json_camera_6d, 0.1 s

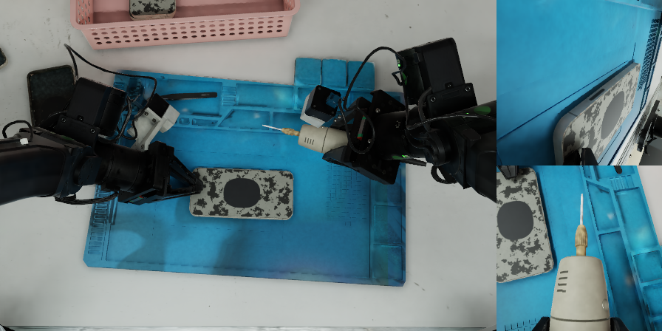R 117 -30 820, -57 4 82, 29 -92 25, 35. L -78 29 875, 79 23 56, 61 -23 -76, 0. Camera 859, 0 -32 -95
{"right": {"position": [0.117, -0.030, 0.820], "rotation": [-0.766, -0.380, -0.519, 0.288, -0.924, 0.252], "gripper": 0.035}, "left": {"position": [-0.078, 0.029, 0.875], "rotation": [0.047, -0.945, 0.324, 0.607, -0.231, -0.760], "gripper": 0.000}}

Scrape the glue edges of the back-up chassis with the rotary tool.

{"right": {"position": [0.092, -0.026, 0.809], "rotation": [-0.891, -0.318, -0.323, 0.239, -0.935, 0.262], "gripper": 0.000}, "left": {"position": [-0.081, 0.032, 0.879], "rotation": [0.044, -0.944, 0.328, 0.628, -0.229, -0.743], "gripper": 0.000}}
